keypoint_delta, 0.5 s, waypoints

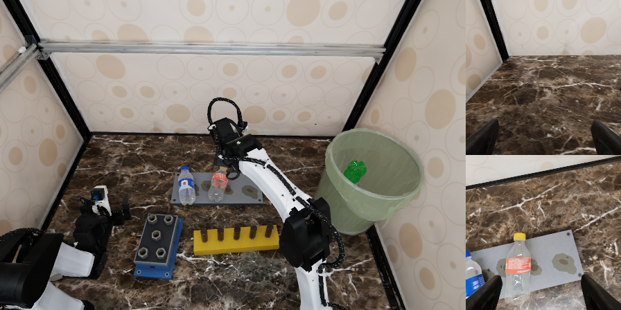R 34 683 565, 11 79 60, 98 2 -21, 85. L -383 781 467, -13 20 97, 99 7 11, 95. Camera 881, 2 76 65, 100 -3 0

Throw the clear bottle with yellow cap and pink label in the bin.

R458558511498507493507502492 L500500500
